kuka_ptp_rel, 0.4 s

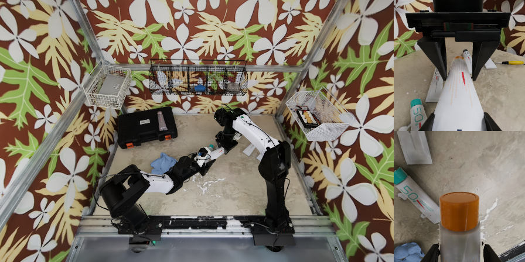R joints 29 120 115 -86 -6 81, 335 -96 153, -7 8 -99, -79 -61 1, 43. L joints -48 91 29 52 3 1, 280 -25 164, 60 -78 -17, -79 -61 0, 45. Camera -126 51 886, 63 -1 -78, 0 -100 1

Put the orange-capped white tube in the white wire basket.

R: PTP_REL {A1 -1.03, A2 -0.18, A3 3.21, A4 -1.77, A5 6.91, A6 -1.15}
R: GRIP(60.2)
L: PTP_REL {A1 0.29, A2 -10.28, A3 -5.17, A4 -5.10, A5 0.25, A6 -0.12}
L: GRIP(40.8)
